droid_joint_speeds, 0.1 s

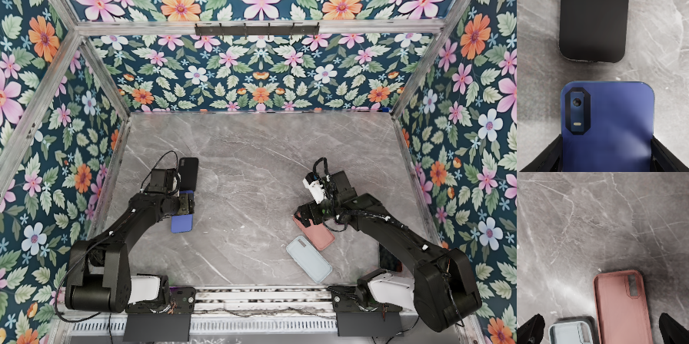R joints 24 71 41 -30 -14 3, 252 -150 99, 32 41 -85, 46 -86 -24, 95. L joints -4 77 39 -26 5 -10, 291 270 60, 40 -11 -91, 4 -99 14, 72. Camera -121 10 970, 51 0 -86, -1 -100 -1

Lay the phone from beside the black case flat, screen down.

[0.11, -0.01, -0.12, 0.05, 0.23, -0.10, 0.01, -0.09, 0.22, -0.02, 0.06, -0.25, 0.10, 0.43]
